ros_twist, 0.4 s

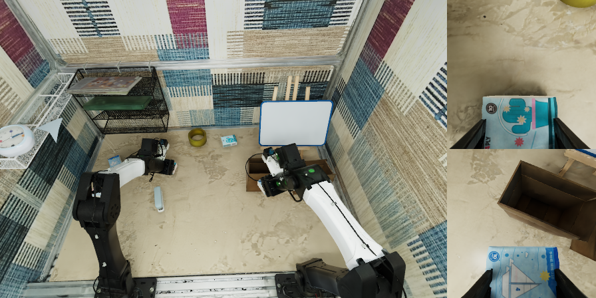R 293 -207 189, 45 20 -87, 37 -93 -2, 63. L 486 227 33, 52 -15 -84, -25 -97 3, 63. Camera -108 -48 901, 62 1 -79, -2 -100 -3

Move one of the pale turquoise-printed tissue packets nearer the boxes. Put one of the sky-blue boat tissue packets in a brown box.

right_twist: {linear: {x: 0.042, y: -0.081, z: 0.061}, angular: {x: -0.07, y: 0.14, z: -0.19}}
right_gripper: {position: 0.022}
left_twist: {linear: {x: -0.020, y: -0.094, z: -0.001}, angular: {x: -0.02, y: -0.01, z: 0.07}}
left_gripper: {position: 0.023}
